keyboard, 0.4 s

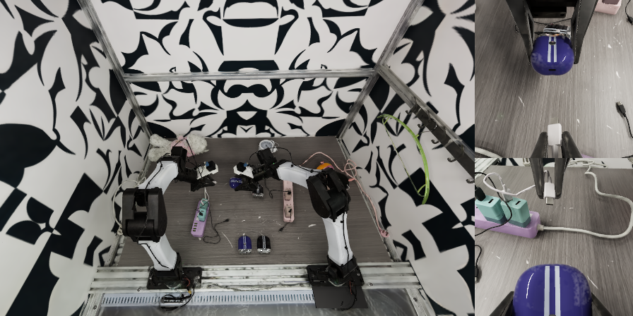R -5 804 488, -88 46 -13, -14 1 99, 57. L -116 769 470, 74 66 11, 15 0 -99, 10. Camera 901, 0 78 62, 100 0 0

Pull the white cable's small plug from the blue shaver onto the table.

R> d4 r1 s20 k2 e8 l2 x17 L> x10
